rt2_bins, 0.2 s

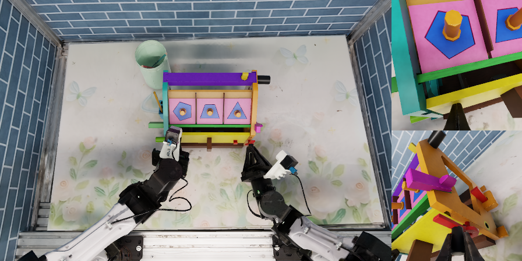R 287 -137 123, 97 18 -18, 0 -70 -71, 13. L 318 84 137, 83 -24 -51, -28 -96 0, 0. Camera 154 18 868, 26 2 -97, -1 -100 -2

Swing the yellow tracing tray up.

0 130 127 129 128 128 128 255 128 128 128 128 128 128 255
